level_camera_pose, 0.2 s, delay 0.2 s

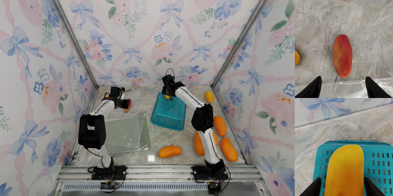R 176 745 666, 9 80 59, 97 5 -22, 68. L -187 771 570, 17 81 56, 97 -5 -22, 72. Camera 882, 0 78 63, 100 0 0
R544686417509580559597505478068 L453693392517581556597495478072

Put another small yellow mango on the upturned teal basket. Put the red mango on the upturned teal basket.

R545669414507578562598508479069 L454693392517581556597495478073
